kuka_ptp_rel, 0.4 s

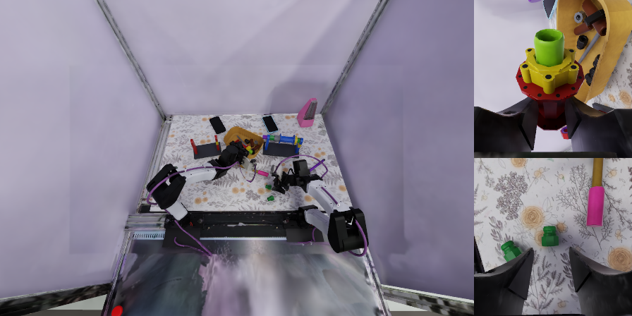R joints 9 59 25 -27 -45 -52, 184 -171 62, 21 75 -63, 96 -27 0, 49. L joints -46 93 49 19 -10 85, 371 13 161, 75 -53 -40, -33 23 -91, 34. Camera -174 11 958, 51 2 -86, 1 -100 -2

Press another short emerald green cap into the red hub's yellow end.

R: PTP_REL {A1 0.21, A2 -0.10, A3 0.13, A4 0.01, A5 0.22, A6 0.23}
R: GRIP(49.3)
L: GRIP(0.0)
